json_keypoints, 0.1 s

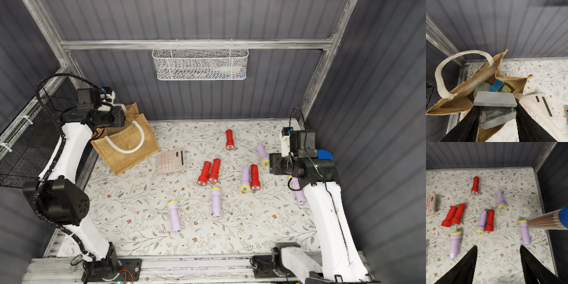R 278 -306 265, 63 0 -78, -1 -100 0, 62. L 509 327 276, 74 -1 -68, -3 -100 -2, 50. Camera -124 -66 872, 64 0 -77, -2 -100 -1
{"right": {"points": [202.7, -306.0, 358.4, 278.0, -265.2, 264.9, 277.6, -347.2, 264.7]}, "left": {"points": [420.1, 328.2, 357.0, 507.6, 292.3, 275.3, 509.4, 362.5, 276.6]}}

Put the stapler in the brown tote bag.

{"right": {"points": [202.8, -306.0, 358.4, 277.9, -265.0, 264.7, 277.4, -347.4, 264.6]}, "left": {"points": [428.3, 337.5, 346.3, 525.7, 330.1, 275.1, 523.5, 359.3, 275.0]}}
